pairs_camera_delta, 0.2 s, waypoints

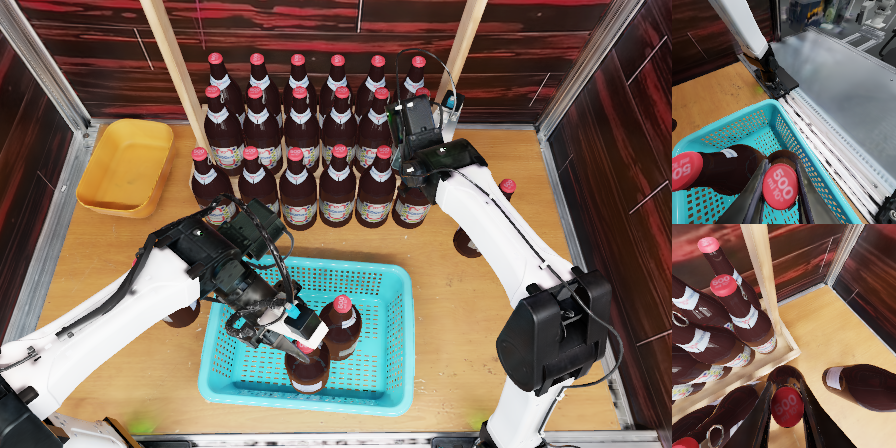R 174 -125 811, 29 -24 92, 89 42 -17, 29. L -41 177 638, 66 69 31, -56 72 -41, 29. Camera 867, 3 -48 -88

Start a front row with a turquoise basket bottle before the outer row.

R: position x=-1 y=+5 z=+4 rotation rx=-1.4 ry=+0.1 rz=-0.1 grip=-29 | L: position x=+2 y=-5 z=-9 rotation rx=+0.1 ry=+0.7 rz=-2.3 grip=-29
